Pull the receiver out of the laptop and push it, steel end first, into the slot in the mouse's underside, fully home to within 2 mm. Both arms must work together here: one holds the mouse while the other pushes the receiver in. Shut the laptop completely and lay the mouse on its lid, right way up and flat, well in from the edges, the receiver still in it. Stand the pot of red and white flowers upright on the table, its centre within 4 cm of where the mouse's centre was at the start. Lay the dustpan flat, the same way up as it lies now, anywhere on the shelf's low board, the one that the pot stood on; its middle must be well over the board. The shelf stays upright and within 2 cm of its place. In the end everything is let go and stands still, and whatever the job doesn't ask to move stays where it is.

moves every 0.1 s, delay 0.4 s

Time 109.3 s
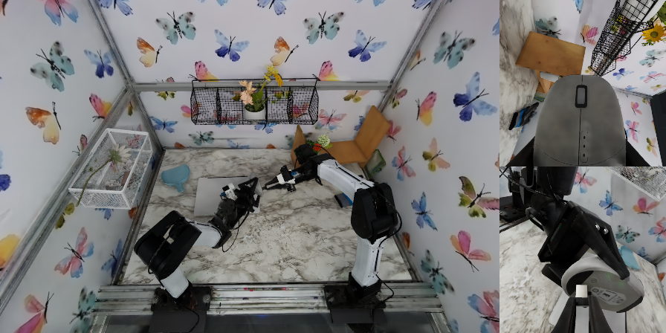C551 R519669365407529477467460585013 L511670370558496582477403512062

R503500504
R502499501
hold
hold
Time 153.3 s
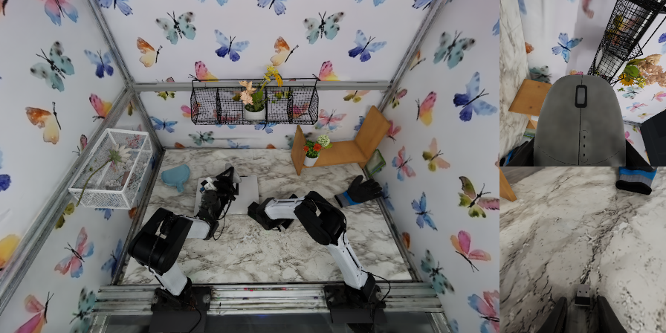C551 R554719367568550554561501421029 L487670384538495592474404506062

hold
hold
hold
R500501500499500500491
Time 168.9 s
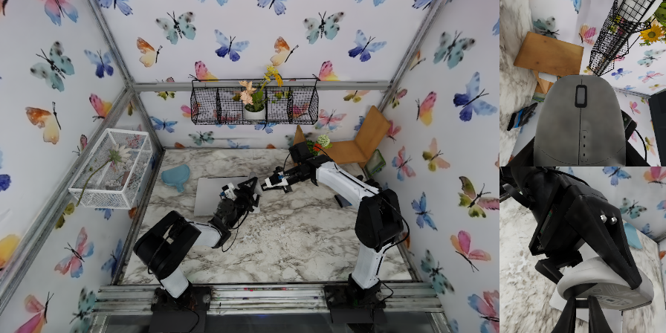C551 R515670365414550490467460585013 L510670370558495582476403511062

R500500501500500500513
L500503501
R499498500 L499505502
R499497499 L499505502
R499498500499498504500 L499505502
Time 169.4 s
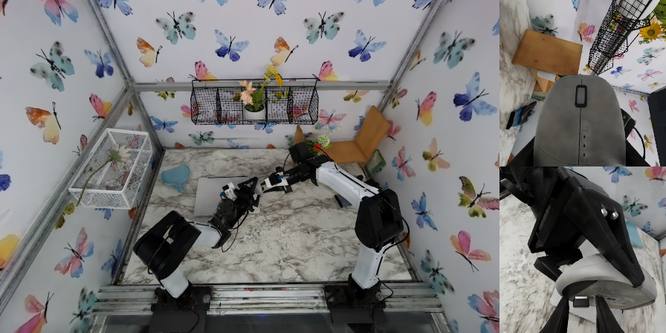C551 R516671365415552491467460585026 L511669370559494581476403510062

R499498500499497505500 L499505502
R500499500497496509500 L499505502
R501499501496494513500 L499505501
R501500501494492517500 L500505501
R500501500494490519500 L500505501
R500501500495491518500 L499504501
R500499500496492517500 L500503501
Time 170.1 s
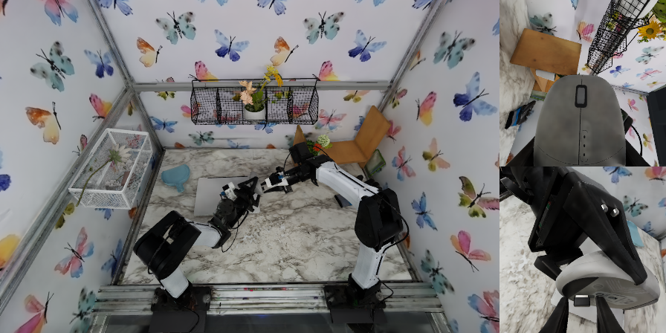C551 R516671365414549489467461586026 L511669370559493581476404510062

R501496500498494513500 L500502501
R501495500500495510500
R501495501501497507500
R501495501500498506500
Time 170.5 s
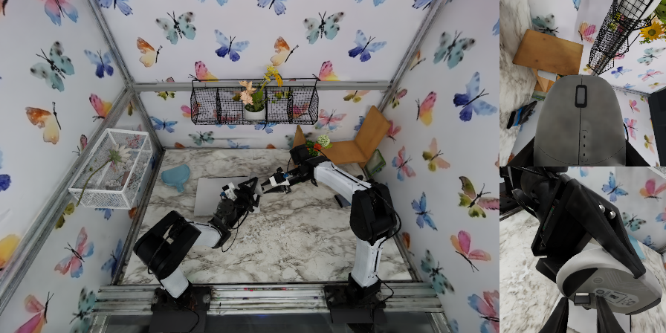C551 R516673365409535479466463586026 L511670370559495581476403511062

R502496501500499505500
R502498502500499504500
R502499502500499503500
R502501502
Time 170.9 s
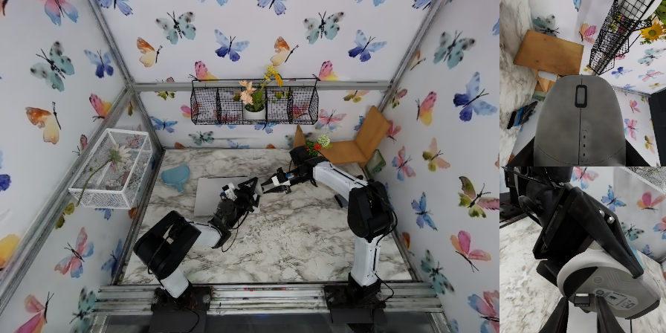C551 R515672365408530477466461585026 L511670370559495581476403511062

R501501502
hold
hold
hold
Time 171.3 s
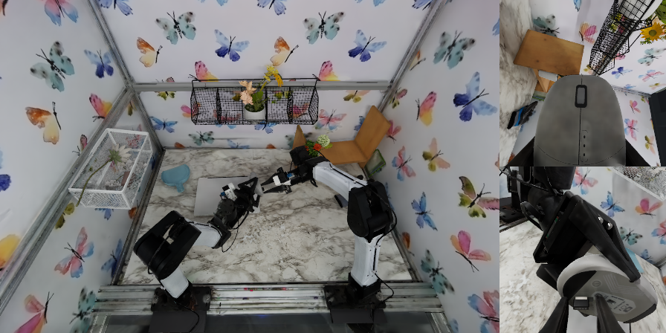C551 R515672365407527475466460585026 L511670370559495581476403511062

R501500501
R502500501
R503500501
R503501500
R502502499
R501502499
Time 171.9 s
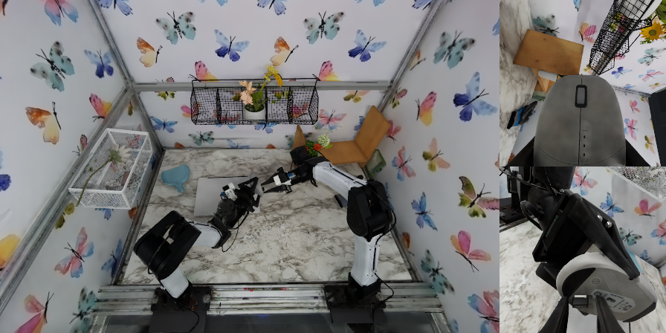C551 R516671365407526475466459585026 L511670370559495581476403511062

R501502499
R501502499
R501502499
R500502499
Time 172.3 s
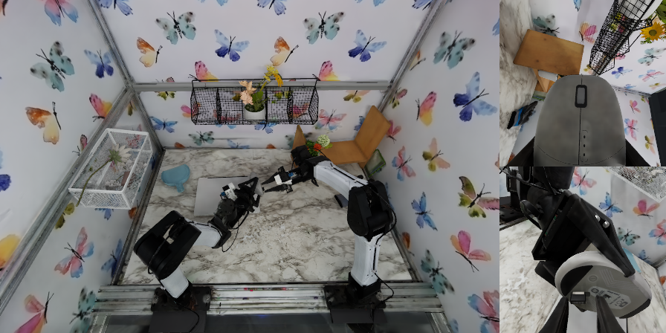C551 R516671366407527476466459585026 L511670370559495581476403511062

hold
hold
hold
R500501500500500500491
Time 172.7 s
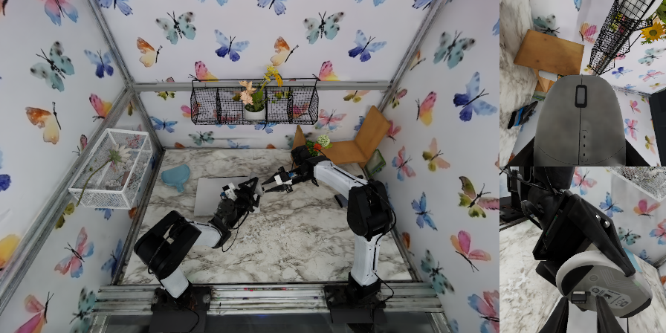C551 R517671366407527476466459585026 L511670370559495581476403511062

R500501500500500500491
R500501500500500500485
R500501499500500500487
R500500499500500500490
R500500499500500500490
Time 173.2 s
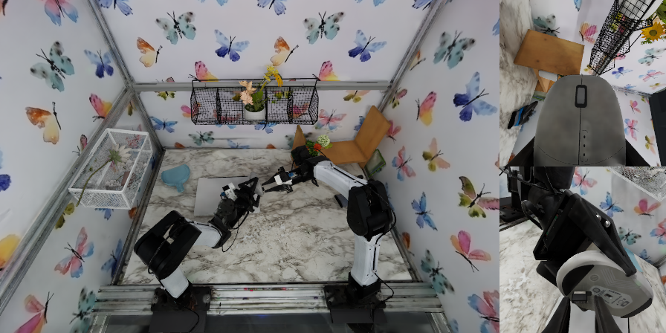C551 R517672366407527475466460585021 L511670370559495581476403511062

R500500499500500500495
R500500500500500500495
R500500500500500500495
hold
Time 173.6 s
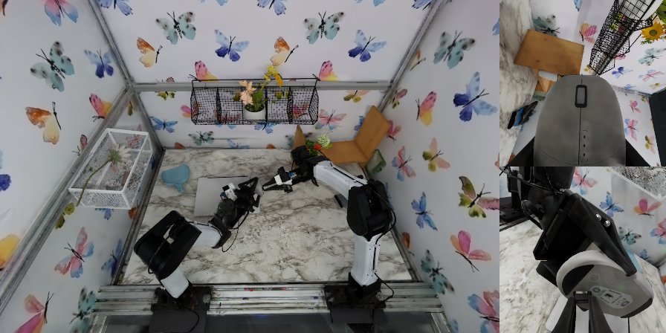C551 R517672366407527475466460585013 L511670370559495581476403511062

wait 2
R499501499
R498501499
R497501498
R497501498
R497500498
R496498498500500499490 L499497500
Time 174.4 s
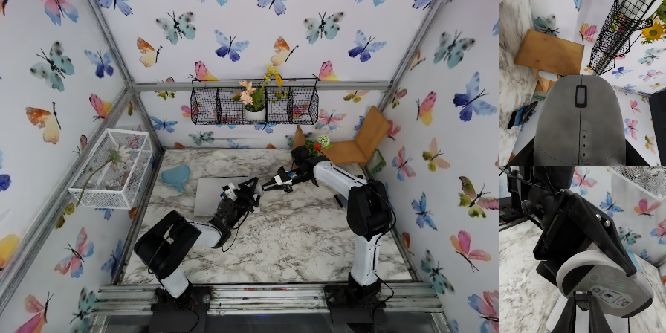C551 R517672366407527475466460585013 L511670370559495581477403511062

R496497497 L499496500
R496496497500499499490 L500496499
R495497497 L501496499
R495497497 L500496499
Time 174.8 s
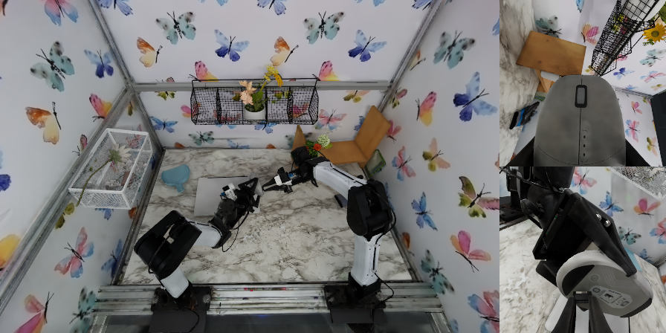C551 R516673366407526476466460585013 L511671370558497581477403512062

R494497497 L499497500
R494498497 L500497500
R494498497 L500497499
R494498497 L500497499
R494498497 L500497499
R494498497 L500497499
R494498497 L500497499
R494498497 L500497500
R494498497 L500497499
R495499497 L501498499
R496499497 L501498499
R497499496 L501498499
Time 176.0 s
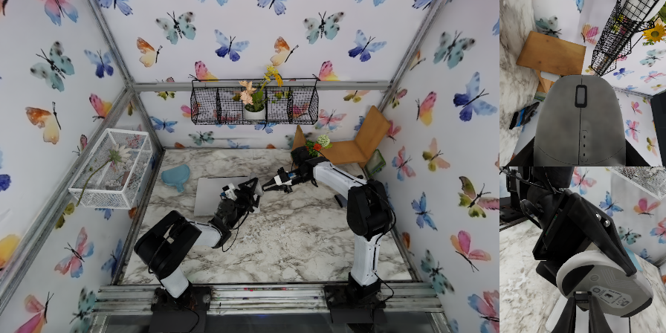C551 R516672366407526476467460585013 L511671370558496581477403512062

R497500496 L502499498
R498500496 L502499498
R498500496 L502499498
R498500496 L502499498
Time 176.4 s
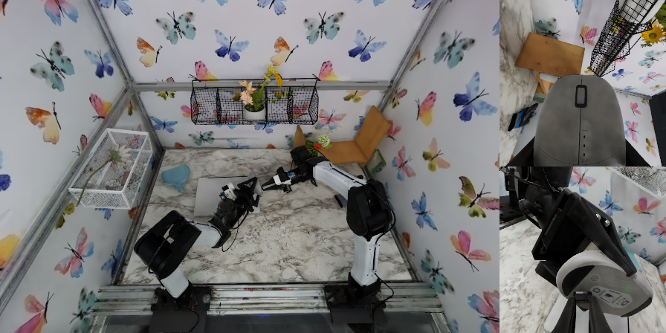C551 R516672366407527476467460585013 L510670371557496582477403512062

R498500496 L502499498
R498499496 L502498498
R498499496 L502498498
R498499497 L502498498
R498499496 L502498498
R498499496 L502498499
R499499497 L502498499
R499499497 L502498498
R500498497 L502498498
R500498496 L502498498
R501497496 L502498498
R501497496499499502490 L502498499
R500496496 L502498499
R500496496 L502498499
R500496495 L502498499
R499497496 L502498499
R499497496 L502498499
R498498496499499501490 L502498499
R498498496 L502498499
R498498496 L502498499
R498498496 L502499499
R498498496 L502499499
R498498496 L502498499
R498498496 L502499499
R498498496 L502499499
R498498496 L502499499
R498498496 L502499499
R498498496 L502498499
R498498496 L502499499
R498498496 L502499499
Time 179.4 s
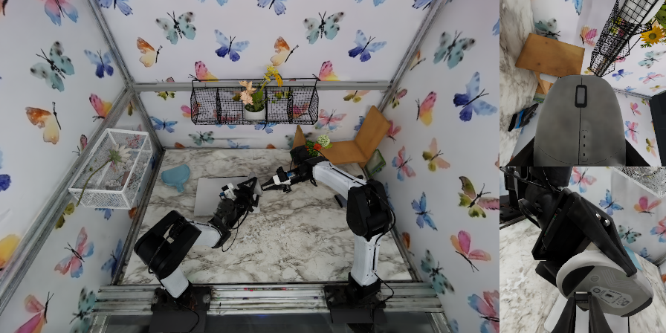C551 R516672366407528476466460585013 L510670371557496582477403512062

R498498496 L502499499
R498498496 L502499499
R498498496 L502499499
R498498496 L502499499
R499498496 L502499499
R499497496 L502499499
R500496497 L502498499
R500495497499499502490 L502499499
R500494497499499503490 L502498499
R500494497499499503490 L502499499
R500493497499499504490 L502499499
R500493497499498504490 L502499499
R500492497499498505490 L502499499
R500492497499498505490 L502499499
R499492497499498504490 L502499499
R499493497500498504490 L502499499
R498494497500498503490 L502499499
R498495497500498503490 L502499499
R498495497 L502499499
R497496497500499502490 L502500499
R497496497 L502500499
R497496497 L502500499
R497496497 L502500499
R497496497 L502500499
R498496497 L502500499
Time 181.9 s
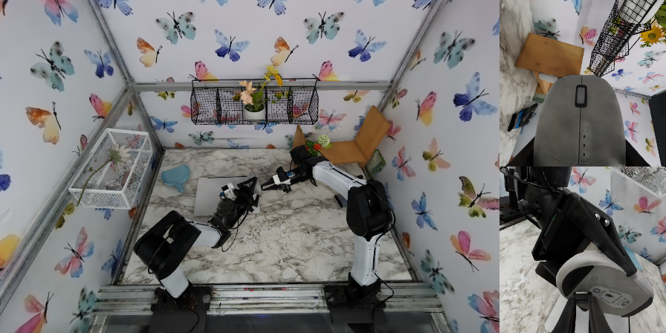C551 R515672366407528476466461586013 L510670371557496582476403511062

R498496497 L502500499
R498496497 L502500499
R497496497501498502490 L502500499
R498496497 L502500499
R498496497 L502500499
R498497497 L502500499
R497497497501498502490 L502500499
R498497497 L502500499
R498497497 L502500499
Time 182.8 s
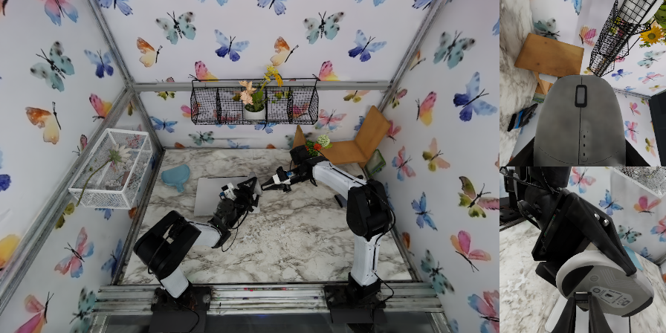C551 R515672366407528476467461586013 L510670371557496582476403511062

R498497497 L502500499
R498497498501499502490 L502501499
R499497498501500501490 L502501499
R500498498501501500490 L502501499
R501498499501502499490 L502501499
R501498499502503498490 L502501499
R502498499502503497490 L502501499
R501498499502503496490 L502501499
R500498500503503496490
R500499500503503496490
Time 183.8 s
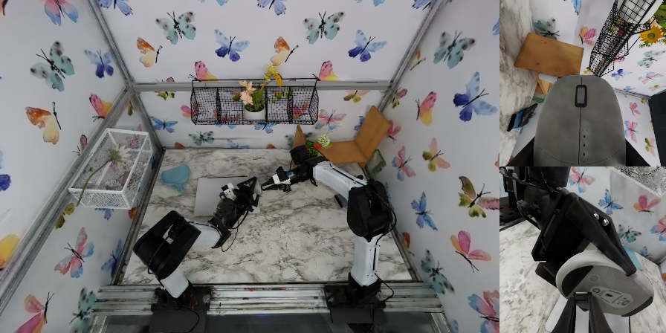C551 R515672366407529477467462586013 L510670371557495582476403511062

R499500499503503496490
R499500499503502496490
R501501501502502497490
R501501501501502498490
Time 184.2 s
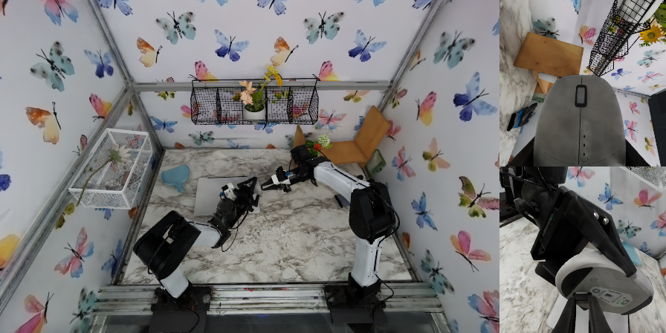C551 R516671366408533480468462587013 L510670370558495582476403511062

R501501501
R502501501
R502501501
R502501501
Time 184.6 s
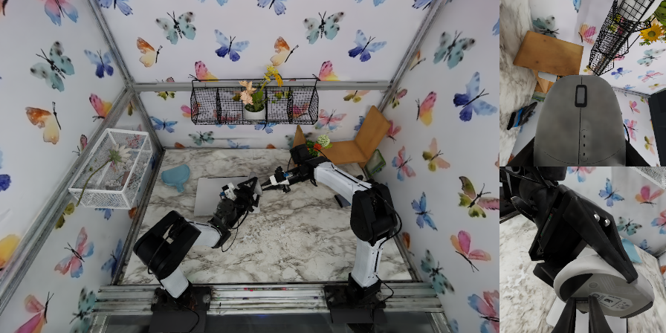C551 R515671366408535481467461586013 L510670370558495581476404511062

R502501501
R502501501
R502501501
R501501501
R502501501
R502501501
R502501501
R502501501
R502501501
R502501501
R502501501501501499514
R502501501501501499513
R502501501501501499511
L499500502
L499500502
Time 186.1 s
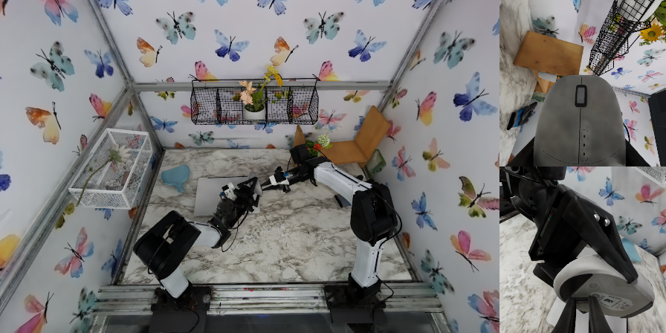C551 R515671366408536482468461586013 L510670370558495581476404511062

hold
R502501500
R503501500499499501500
R506501501499498503500
R508501502499497505500
R509501503498496506500 L499500502
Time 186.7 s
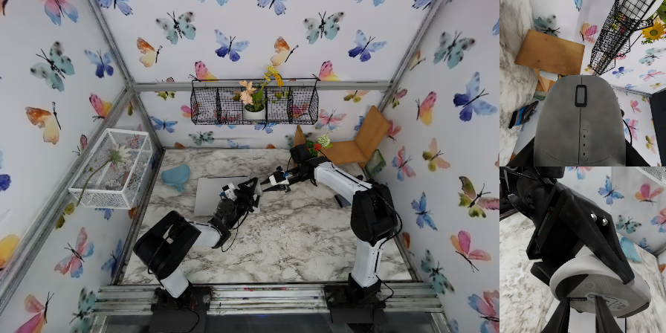C551 R515671366409536482468460586024 L511670370559496581477403512062

R510501504497496507500 L498500503
R509501506497497507500 L497500503
R508502506497498505500 L496501503
R508502507498500504500 L496502503
